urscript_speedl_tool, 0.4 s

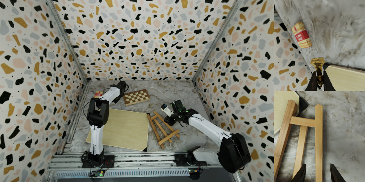R 246 798 381, -26 91 32, 77 0 64, 42. L -218 798 566, -59 76 29, 62 65 -44, 11. Camera 888, 2 77 63, 100 -2 0

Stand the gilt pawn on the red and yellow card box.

speedl(in_tool([0.000, 0.000, 0.000, 0.00, 0.00, 0.00]), a=5) # right
rq_move(144) # right
speedl(in_tool([-0.007, -0.064, 0.056, -0.05, -0.13, 0.71]), a=5) # left
rq_move(255) # left
